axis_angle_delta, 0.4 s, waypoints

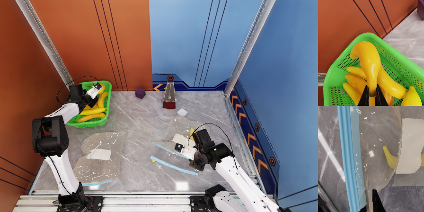R 177 -223 116, 29 19 -94, 89 -40 20, 7. L 580 343 150, 84 -12 -53, -44 -74 -52, 10. Camera -132 -63 880, 65 0 -76, 0 -100 0

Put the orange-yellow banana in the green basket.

right position: 0.0 0.0 0.0; rotation: -0.20 -0.86 0.46 0.1; gripper: 0.0
left position: -0.4 0.5 -3.4; rotation: -0.61 0.77 -0.16 2.6; gripper: 2.5
